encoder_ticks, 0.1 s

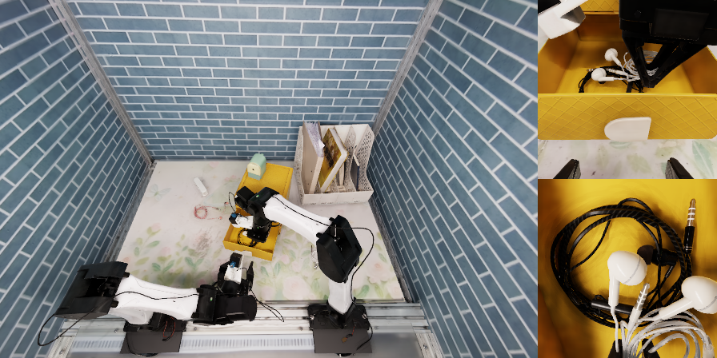R joints 47 108 91 -70 -1 -23, 245 -36 118, 1 5 -100, 94 -34 -1, 14. L joints -91 83 37 -11 -64 -55, 146 22 124, 89 -25 -38, -27 -96 0, 58. Camera -117 -51 891, 64 -2 -77, -1 -100 2
2588,3272,3078,1253,2032,1784,14,1012,2998,2470,1918,1324,1421,58

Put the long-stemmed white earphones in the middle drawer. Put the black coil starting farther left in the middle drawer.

2589,3272,3078,1253,2033,1785,30,1012,2998,2470,1918,1324,1421,58
